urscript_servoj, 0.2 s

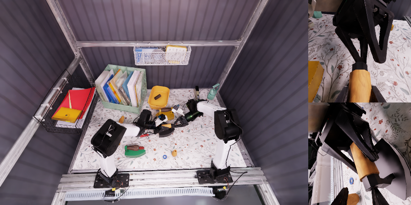R joints 12 114 79 -66 -60 -46, 295 -95 117, -28 83 -48, 63 -22 -75, 29. L joints -33 107 49 25 45 24, 301 -40 100, 11 -92 -37, -99 -12 3, 28. Camera -118 57 883, 63 -2 -78, -4 -100 0
servoj([0.2070, 1.9864, 1.3706, -1.1561, -1.0491, -0.7973]) # right
rq_move(169) # right
servoj([-0.5796, 1.8610, 0.8592, 0.4384, 0.7830, 0.4140]) # left
rq_move(173) # left

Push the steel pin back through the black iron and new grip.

servoj([0.1838, 1.9997, 1.3878, -1.1988, -1.0421, -0.8351]) # right
rq_move(167) # right
servoj([-0.5769, 1.8566, 0.8541, 0.4429, 0.7745, 0.4172]) # left
rq_move(204) # left
